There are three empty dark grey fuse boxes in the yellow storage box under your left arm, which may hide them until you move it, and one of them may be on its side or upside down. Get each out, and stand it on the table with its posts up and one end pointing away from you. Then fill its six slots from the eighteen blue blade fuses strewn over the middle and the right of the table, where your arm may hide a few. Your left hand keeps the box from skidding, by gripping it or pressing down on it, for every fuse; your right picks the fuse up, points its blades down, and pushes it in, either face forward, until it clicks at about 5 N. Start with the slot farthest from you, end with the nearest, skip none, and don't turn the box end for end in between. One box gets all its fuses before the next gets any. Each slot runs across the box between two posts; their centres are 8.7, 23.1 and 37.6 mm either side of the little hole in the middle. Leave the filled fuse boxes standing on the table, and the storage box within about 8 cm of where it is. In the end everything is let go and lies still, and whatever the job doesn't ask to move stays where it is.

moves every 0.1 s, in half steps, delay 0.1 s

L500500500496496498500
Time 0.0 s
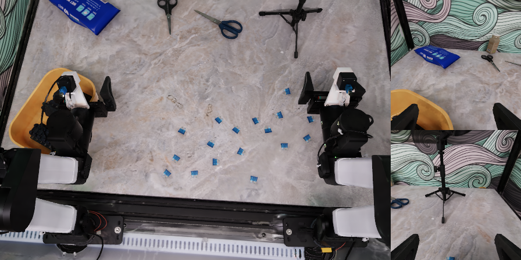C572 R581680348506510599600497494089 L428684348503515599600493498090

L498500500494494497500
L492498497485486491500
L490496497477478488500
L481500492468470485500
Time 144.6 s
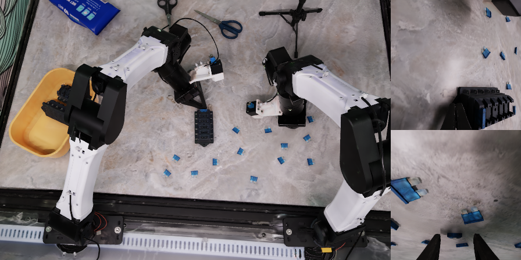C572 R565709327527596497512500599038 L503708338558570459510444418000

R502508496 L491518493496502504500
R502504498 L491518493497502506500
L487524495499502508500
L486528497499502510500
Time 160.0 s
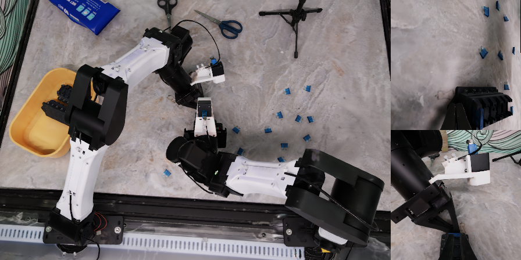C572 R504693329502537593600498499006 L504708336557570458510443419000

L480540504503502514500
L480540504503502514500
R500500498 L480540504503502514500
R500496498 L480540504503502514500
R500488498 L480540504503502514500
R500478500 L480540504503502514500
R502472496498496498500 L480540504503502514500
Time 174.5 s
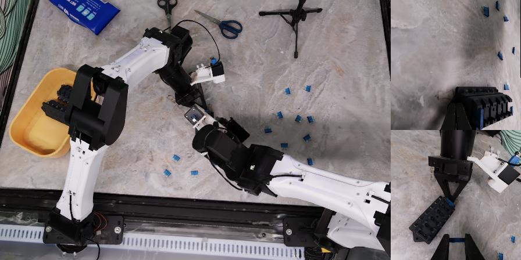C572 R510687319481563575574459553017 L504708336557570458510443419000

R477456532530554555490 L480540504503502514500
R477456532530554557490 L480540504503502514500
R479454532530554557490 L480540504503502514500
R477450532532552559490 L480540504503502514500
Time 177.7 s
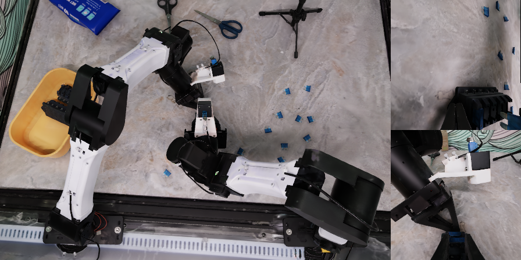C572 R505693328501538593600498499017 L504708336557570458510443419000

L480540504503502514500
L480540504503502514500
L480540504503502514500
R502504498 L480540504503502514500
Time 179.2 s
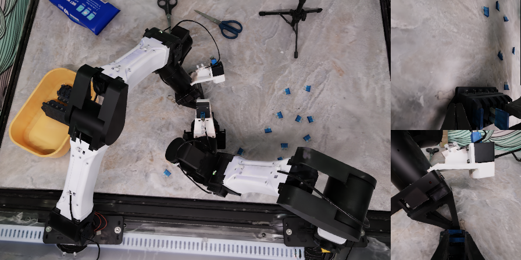C572 R504697329502539592600495499017 L504708336557570458510443419000

R496516498494496499490 L480540504503502514500
R496514498494496499490 L480540504503502514500
R496514498494496499490 L480540504503502514500
R496512498 L480540504503502514500
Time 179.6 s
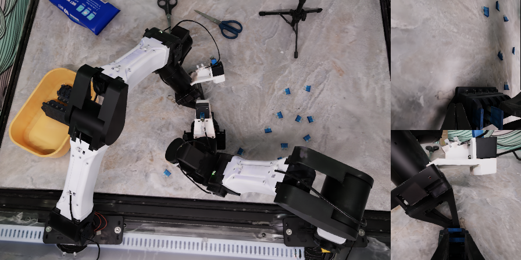C572 R504698328503539592600494500017 L504708336557570458510443419000

R496508500 L480540504503502514500
R498508500 L480540504503502514500
R498506500 L480540504503502514500
R498506498 L480540504503502514500
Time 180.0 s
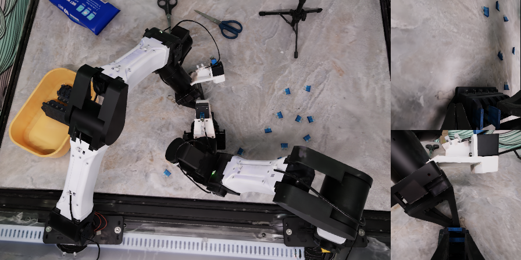C572 R504698329502540592600494500017 L504708336557570458510443419000

R498504498 L480540504503502514500
R498504498 L480540504503502514500
R498504498 L480540504503502514500
R498504498 L480540504503502514500
L480540504503502514500
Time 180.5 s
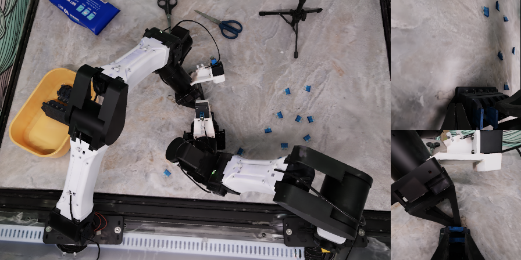C572 R504699329501541591600495501017 L504708336557570458510443419000

L480540504503502514500
L480540504503502514500
R500500500502500502504 L480540504503502514500
R498502500 L480540504503502514500
R498504500504502504514 L480540504503502514500
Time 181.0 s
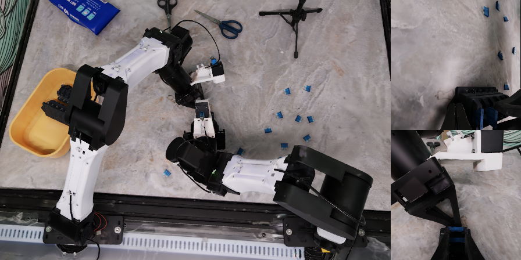C572 R504699329501542591600495501017 L504708336557570458510443419000

R496504502504502504500 L480540504503502514500
R496500502505502506508 L480540504503502514500
R498492502505502506500 L480540504503502514500
R496472502507502507500 L480540504503502514500
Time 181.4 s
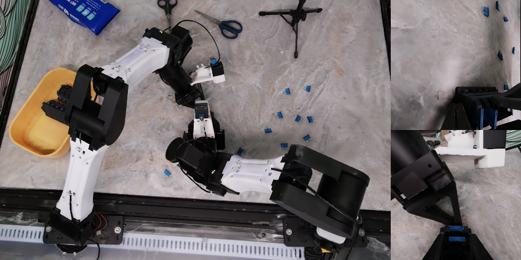C572 R504700329501542591600494501029 L504708336557570458510443419000

R496454502507502509500 L480540504503502514500
R500436502505502508500 L480540504503502514500
R504422500503502506500 L480540504503502514500
R524424496492502505500 L480540504503502514500
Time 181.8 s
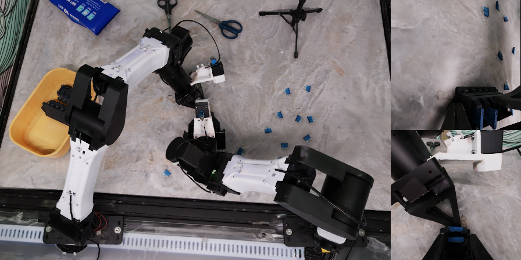C572 R504697328501542591600494501029 L504708336557570458510443419000

R547440489480502502500 L480540504503502514500
R571464483470504501500 L488512505507502507500
R580480478464504502500 L497482508508500499500
R578492472462504502500 L505456510510500495500
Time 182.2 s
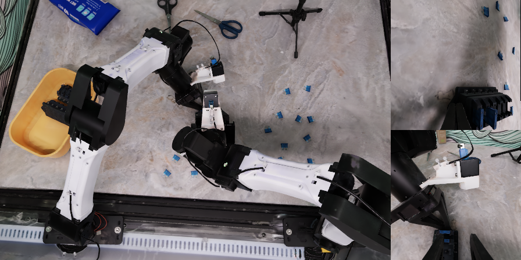C572 R510688328501550587600495501029 L504708336557570458510443419000

R583500468458502500500 L501452512514500495500
R591504463454502499500 L499446514517500492500
R579504464460502500500 L500442516517500492500
R579504462456500498500 L496422522523500490500
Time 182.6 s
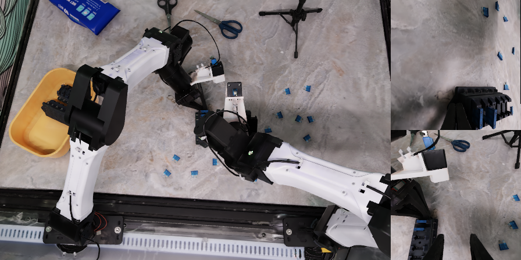C572 R523686326503566575600496500029 L504708336558570458509443418000

R577504462450498499500 L493406527529500487500
R566502471446500499500 L484400518535502492500
R546494477444498502500 L474404505540502500500
R524496480444494502500 L464420485547502509500
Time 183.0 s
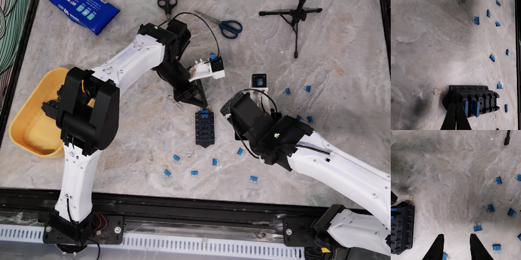C572 R535686323505582557600496497029 L503700337559572463508450414000

R518506480440494500500 L461436474554504515500
R518514478437494496500 L465452467560502520500
R520512476435494496500 L475460468564502522500
R520508476440494498500 L479466470566502522500
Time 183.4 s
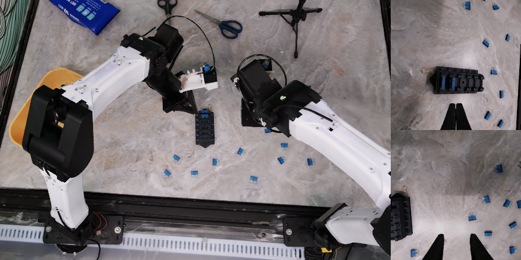C572 R538685324505594533600496498029 L496694328551583476509468406000

R522504474442496500500 L480468478568498521500
R517504472452496499500 L486472479568496519500
R513502471460496498500 L494476479568496519500
R507500471474496499500 L514484477568494517500
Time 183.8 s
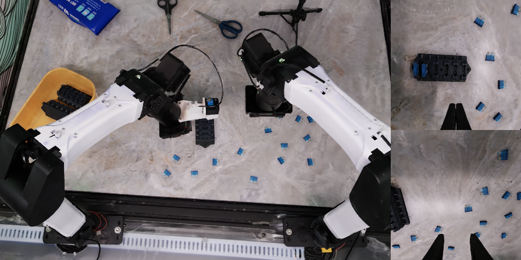C572 R540686325504600509600496498029 L493693316538592496506494400000

R508498475484496500500 L528490477568492517500
R506498481490498499500 L526486497553490509500
R505498487494498499500 L529486505551486505500
R505496491 L527484511550484501500
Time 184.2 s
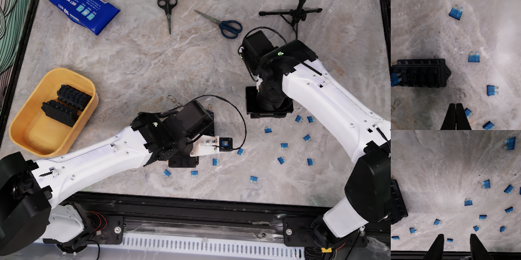C572 R540686322504600501600496500029 L497697305527595516499517401000

R504496496 L525482510544486500500
R502498498 L527488513534490497500
L523492532527486493500
L517500534523486494500
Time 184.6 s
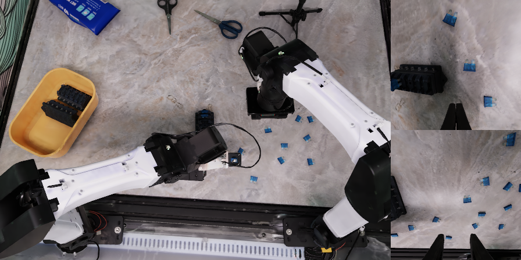C572 R541685321505600500600495501029 L500699302523593530498531405000

L515504531518490494500
L515498529515492490500
L517494528513494489500
L515490527513494491500
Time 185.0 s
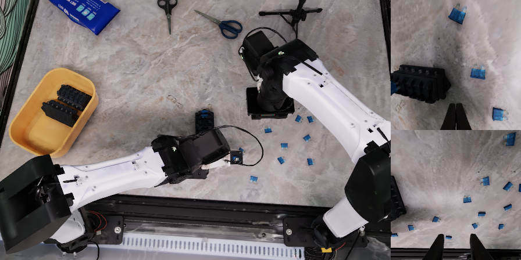C572 R541685321505600499600495501029 L501703304520592534500535406000

L515492527511494491500
L513492527511494491500
L513490527511496491500
L511488525511496491500
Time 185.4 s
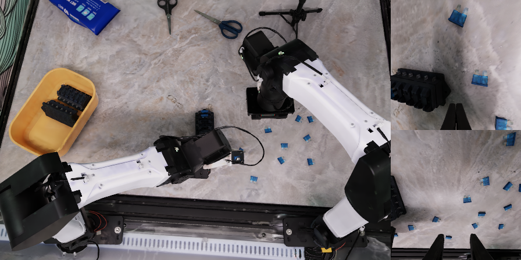C572 R541685321505600499600495501029 L502705305521591535501535406000

L508488523509496493500
L508486523509496493500
L506484521509496493500
L506480521509496493500
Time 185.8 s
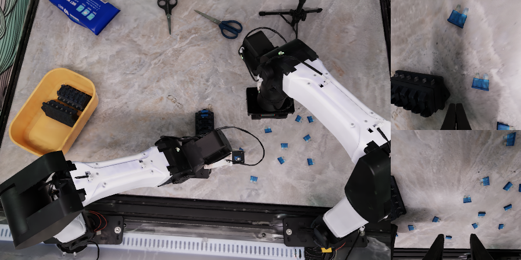C572 R541685321505600499600495501029 L502706305521591535501536407000

L506478521509496493500
L506478521509496493500
L506480520509496493500
L506482516507498493500
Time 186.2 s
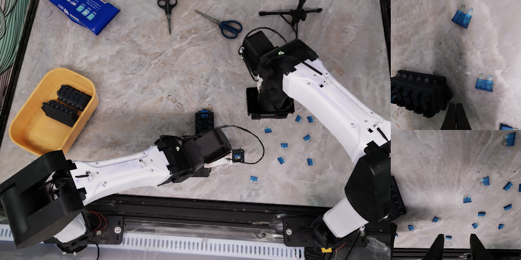C572 R541685321505600499600495501029 L503706306522591536502537407000

L505484510506500495500
L505486506
L502488502
L502494500
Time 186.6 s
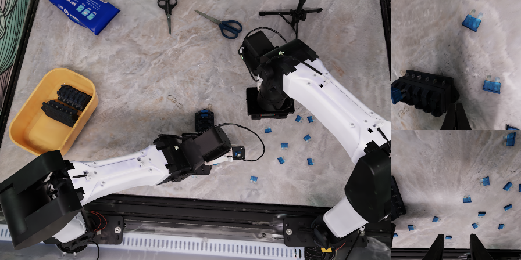C572 R541685321505600499600495501029 L503704308523589539503539408000

hold
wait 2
R486500503 L502500502502498500500
R472500505 L503500506
R445506509 L505500510504498498500
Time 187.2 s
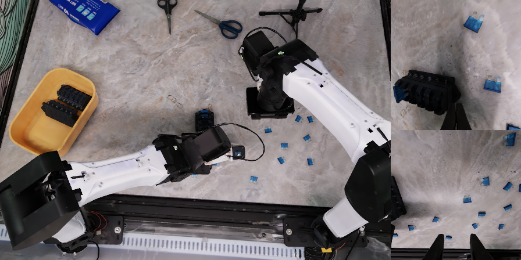C572 R541686322505600499600495501029 L503704308523589539504540408000

R421508512 L505502512504498498500
R414510508 L505502514506496497500
R414512508 L503506512
R417514510500506500500 L501510510
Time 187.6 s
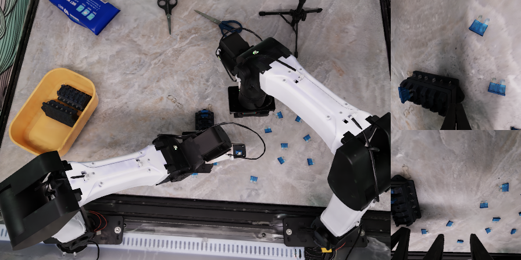C572 R529688324505600500600495503029 L504703309524588542505542409000

R415516512500508500500 L501512508
R438512504498508500500 L499514506
R440516504498506498500 L496518504
R434518505498506498500 L496522504498498504500
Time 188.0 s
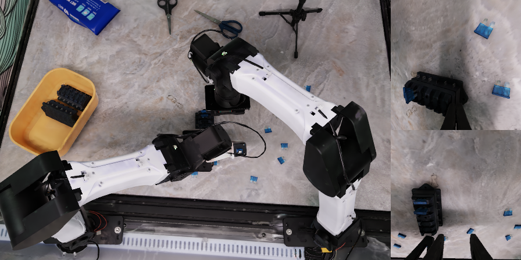C572 R517691326505600501600495503029 L504702310525587543506543410000

R431520509 L496524502499498506500
R442524502 L494528501497498508500
R462522498496504498500 L492532499497498508500
R478518498496506498500 L494532499497498508500
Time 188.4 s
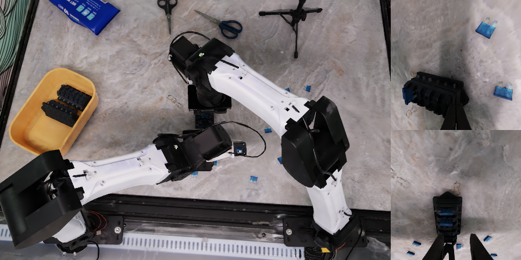C572 R507695329504600501600496502029 L504703311524587543506543410000

R484516498 L494532499497498508500
R487514495 L494532497495498509500
R487510493 L494530497495500509500
R487506495 L493528495495500507500
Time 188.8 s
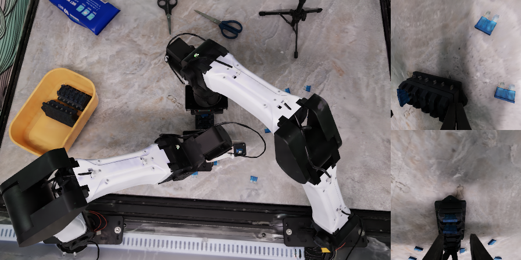C572 R506697329505600500600495501029 L504705311523587543505543410000

R487504495 L493528495495500507500
R487504495 L493528495495500507500
R487504495 L493528495495500507500
R487504495 L493528495495500507500
R489502495 L491526493495500507500
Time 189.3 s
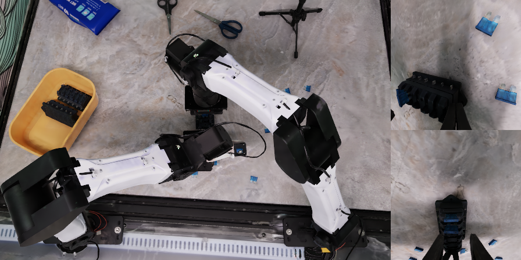C572 R506697329505600499600495500029 L504706311522587543505543410000

R494500497 L489520491495500507500
L484518485493500507500
L484518485493500507500
L478524482491500511500
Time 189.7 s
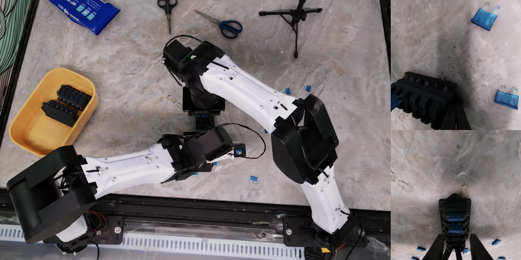C572 R504698328505600499600495500029 L503708311521588542505542410000

L474528480489500513500
L472530477487500513500
L469532475487500515500
L467536473485500516500
L463538470484502518500
L461542468484502518500
L461542468484502518500
L461542468484502518500
L461542468484502518500
L461542468484502518500
L461542468484502520500
L461542468484502520500
L461542468484500518500
L461542468484502518500
R500500500500498500481 L461542468484502520500
R498502500500498500481 L461542468484502518500
R498504500500500500486 L461540468484502518500
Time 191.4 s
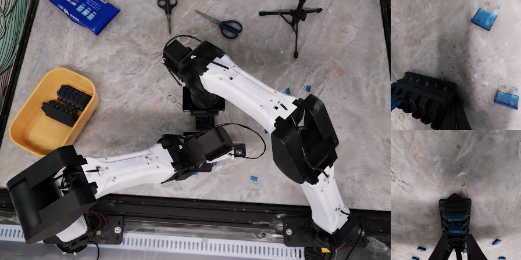C572 R504698328505600499600495500016 L503708311521588542505542410000

R498506500 L461542468484502518500
R498508500 L461542468484502520500
R498510500 L461542468484502518500
R498512500 L461542468484502518500
